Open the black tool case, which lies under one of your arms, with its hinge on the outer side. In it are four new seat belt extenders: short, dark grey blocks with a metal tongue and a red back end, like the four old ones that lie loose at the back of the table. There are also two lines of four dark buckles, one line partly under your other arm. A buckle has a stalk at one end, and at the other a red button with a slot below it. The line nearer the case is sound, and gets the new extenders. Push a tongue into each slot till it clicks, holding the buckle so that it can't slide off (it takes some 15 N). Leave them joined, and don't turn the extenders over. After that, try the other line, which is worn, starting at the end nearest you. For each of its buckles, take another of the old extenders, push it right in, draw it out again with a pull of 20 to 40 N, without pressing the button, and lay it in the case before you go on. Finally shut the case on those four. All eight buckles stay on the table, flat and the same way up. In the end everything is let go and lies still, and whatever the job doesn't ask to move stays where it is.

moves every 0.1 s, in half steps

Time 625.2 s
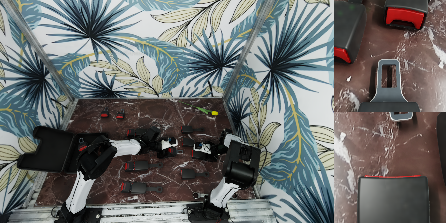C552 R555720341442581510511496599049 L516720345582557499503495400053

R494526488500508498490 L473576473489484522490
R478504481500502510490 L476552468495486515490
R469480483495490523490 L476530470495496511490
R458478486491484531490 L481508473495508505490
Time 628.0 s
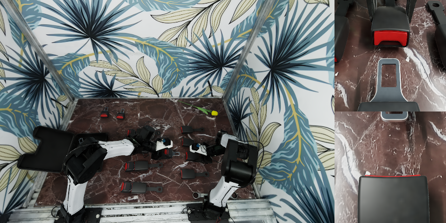C552 R545717337431572505507500600049 L511711339585553494495496400053

R494492507503502507490 L513486507508500494490
R499496506 L506492508
R501498506 L503498507
R503500505 L499502504
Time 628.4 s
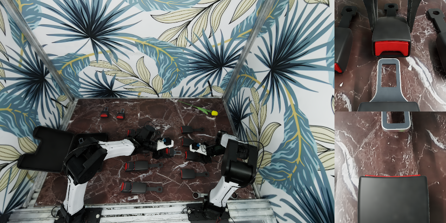C552 R544717337429570505508500600049 L512710340586551495495500400053

R503500505 L499504504
R503500503 L498506502
R503500503 L498506502
R503500503 L498506502
R503500503 L498506502
R502502502 L498506502
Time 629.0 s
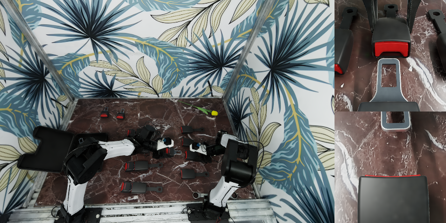C552 R544716338429570506508500600049 L512709340586550495495500400053

L498506502
L498506502
L498506502
R498508502 L475486503499494506490
R494512501 L454466506498490508490
R494516501 L437450506498488510490
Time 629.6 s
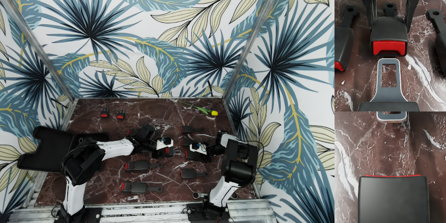C552 R544717339429570506507498600049 L510707340585552496496499400053

R490518498 L418450510498486510490
R487522495 L405470511495486511490
R485524493 L398494506493486515490
R488522491 L423512497491492514490
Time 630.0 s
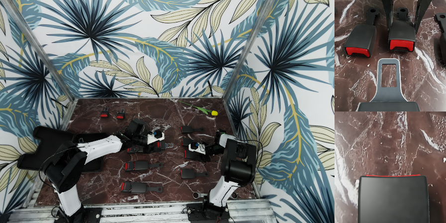C552 R543718340430571507507497600049 L498697344584553504505500400053

R490520490 L423514495491494512490
R492516488 L419512496493494511490
R492514488 L405508495493492511490
R494512488 L423506495494494509490
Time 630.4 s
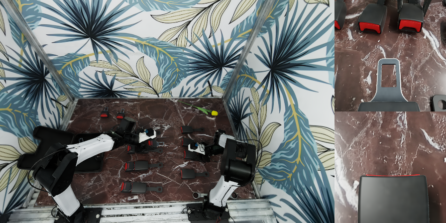C552 R543719340430571507507497600049 L486697347581557509511499401053

R494512488496500501518 L426506494494496507490
R494510488496500501518 L424512491492496506490
R496506491496500501516 L410516488492494508490
R500504498 L427512488492496506490
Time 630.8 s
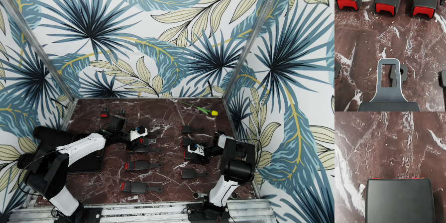C552 R542720338429570506508499600065 L474697349578560514517500402053

L429510486493498505490
L427510486491498504490
L415512485488496506490
L432512483491498504490
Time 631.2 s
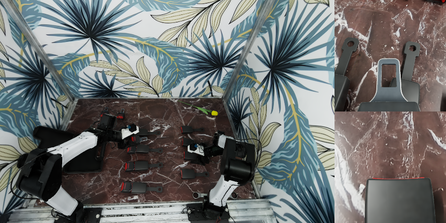C552 R542720338429570506508500600065 L462697352575563518523501403053

L433510481491500504490
L431512480489500504490
L418510482489498504490
L436506484491498502490
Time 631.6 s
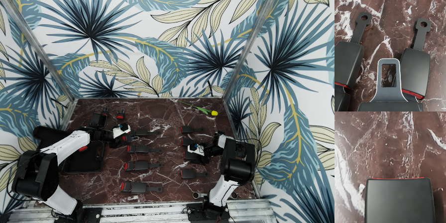C552 R542720338429570506508499600065 L450699354572567521528500404053

R508482500 L440500484494498501490
R513464499 L438496486494498501490
R517446498 L424496491494498501490
R515450499 L438494492494498499490
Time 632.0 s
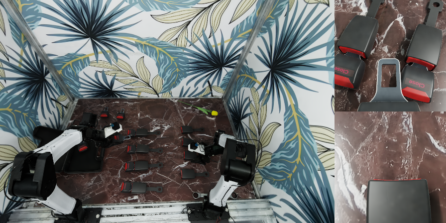C552 R543717338429570505508501600065 L438698355568569524533501406053

R520444502 L443494491494498499490
R521444507 L441500489490498500490
R526438512 L428502492490496500490
R519450506 L443504491490498498490
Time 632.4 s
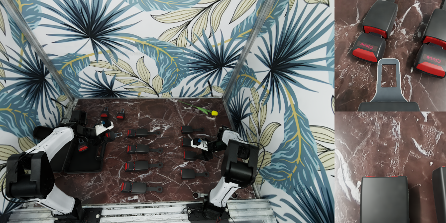C552 R546710342429570506508499600065 L426696357565570529537504407053

R520466519501498504500 L443516487488498499490
R521482535498498508500 L442522485484498498490
R528488558500498510500 L426522490484494498490
R519492543500500510500 L441518491486496499490
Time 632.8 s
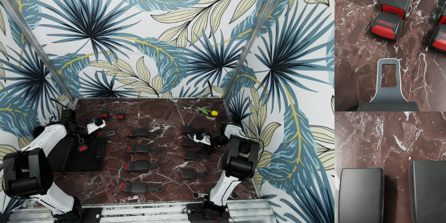C552 R550709349428569506507499600065 L415696359562572531542504409053

R517490545501500513500 L447522488486498497490
R516488555500500516500 L448528486486500497490
R520488566502500517500 L445532488486498497490
R513490542501502515500 L435544489486498497490
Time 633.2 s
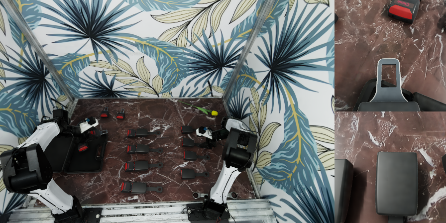C552 R553710359425566506507499600065 L405698361559573533544505410053

R502486509500502510500 L437550490486500497490
R497482495498500508500 L458544486487502495490
R498482498499500506500 L480556481487502495490
R498484498 L499560477487504495490
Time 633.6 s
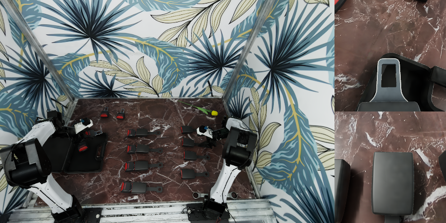C552 R553709359424565506507500600065 L397702363558574534545505411053

R500484500 L503566478487504493490
R500488500 L506566475485502493490
R500492500 L506562475485502493490
R500496500 L506556475487500493490
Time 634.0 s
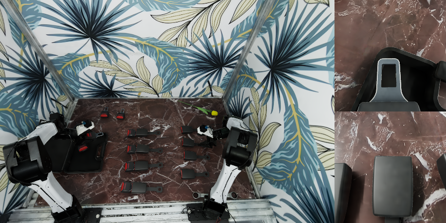C552 R553708359423563506507500600065 L397707363559574533544505410053

L505552477487500493490
L506552473485500493490
L506550473485500493490
L506550473485500493490
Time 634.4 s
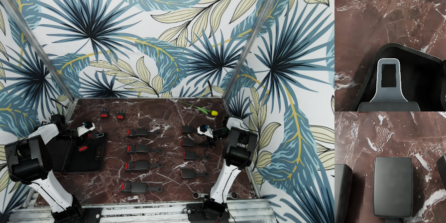C552 R553708359423563506507500600065 L397711363558574533544506410053

L507550471485500493490
L507546471485500493490
L509540469485500493490
L509536471485500493490
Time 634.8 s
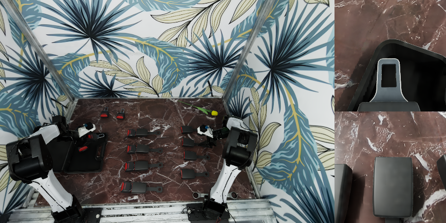C552 R553708359423563506507500600065 L397713364558574534544507410053

L507534471485500493490
L509532469483500492490
L509532469483500492490
L509532467483500492490
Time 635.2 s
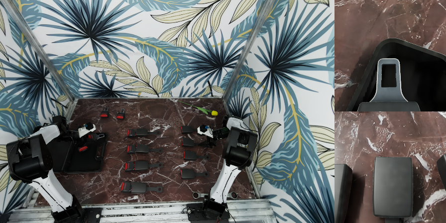C552 R553708359423563506507500600065 L397714363559574533544506410053

L509528469485500493490
L505516477489500493490
L503504488495500497490
hold
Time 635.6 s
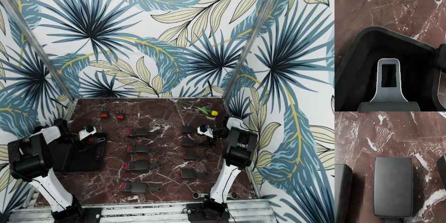C552 R553708359423563506507500600065 L397717360560574529544499410053

hold
hold
hold
L502498502
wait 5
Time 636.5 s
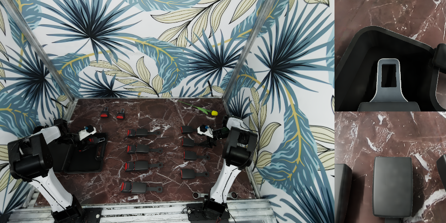C552 R553708359423563506507500600065 L398717359560574528544499410053

L499502504500500498508
L495506505
L495504505500500500514
L495500505
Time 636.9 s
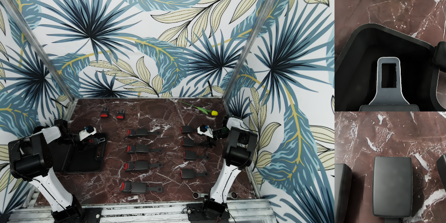C552 R553708359423563506507500600065 L398718359561574528544498410061

L494494507
L494494507502500500496
L494494507502500500495
L495496505
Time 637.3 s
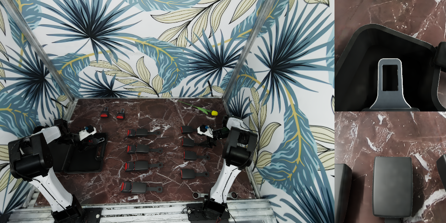C552 R553708359423563506507500600065 L397718359561574528544498410062

L497496503
L497496503
hold
L500472502
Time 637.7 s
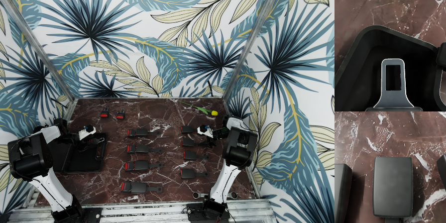C552 R553708359423563506507500600065 L397717360561574528544499410061

L500446500
L505420505502496498500
L510402508502494498500
L513406507504494499500
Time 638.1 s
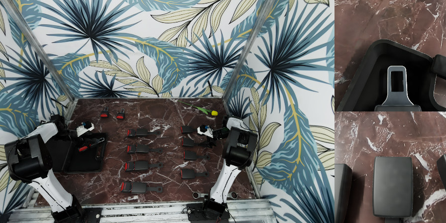C552 R553708359423563506507500600065 L396708362560574530545499410061

L526430522507480497506
L536458531508468494506
L552478551508458492509
L556484570512452490506
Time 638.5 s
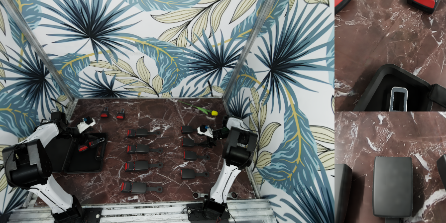C552 R553708359423563506507500600065 L402704365559572538556498417070

L547482582518446492500
L535478584522442495500
L525474588523438497500
L522468593525436497500
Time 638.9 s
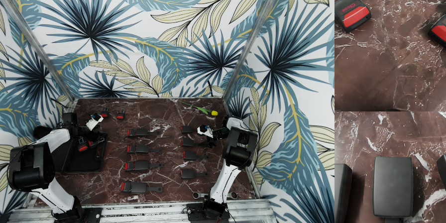C552 R553708359423563506507500600065 L411706373552568551572497431072

L524466596527436498500
L522464593527434498500
L519466590530432496500
L516474586528432496500
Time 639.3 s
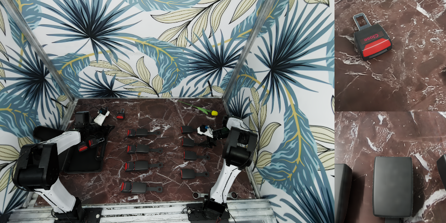C552 R553708359423563506507500600065 L419704383539563567587500450072

L512490583526434496500
L510504576522440495500
L505504569521446497500
L495486558521456497500
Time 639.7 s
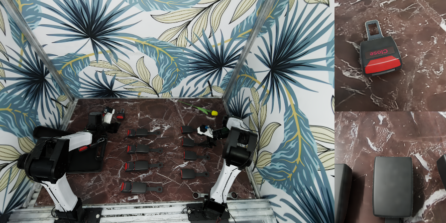C552 R553708359423563506507500600065 L424710390524562575595499470072

L496472556525462497500
L496464554527466498500
L501470549525470497500
L503478540521474499500
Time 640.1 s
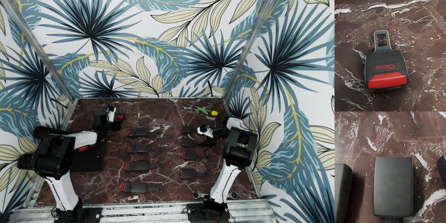C552 R553708359423563506507500600065 L425711395517559579598499480072

L500478537521474499500
L500476537521476499500
L500474535521476499500
L502474535521478499500
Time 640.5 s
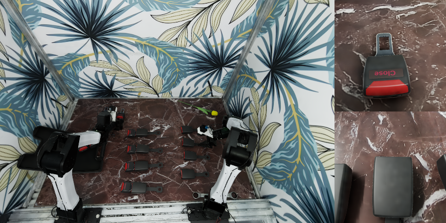C552 R553708359423563506507500600065 L426712397512557581599499486072

L500472529519480498500
L497470524518484500500
L495468521516486500500
L496468520516488500500
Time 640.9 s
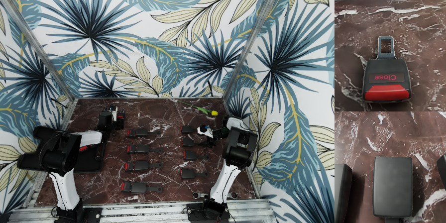C552 R553708359423563506507500600065 L426713398509556582599499489072

L496470520516488500500
L496472518516490500500
L498474516515492499500
L497480512510494500500
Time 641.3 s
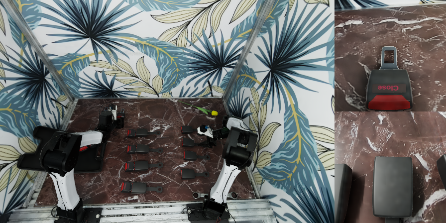C552 R553708359423563506507500600065 L426710400507552585600500493072

L498488508506496499500
L499494504
hold
hold
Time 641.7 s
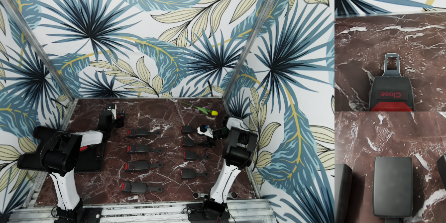C552 R553708359423563506507500600065 L426709401505550587600500494072

hold
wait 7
R483514504502504509500 L503514507
R465530509505506515500 L503524515498504502500
R465526511505506515500 L501522515
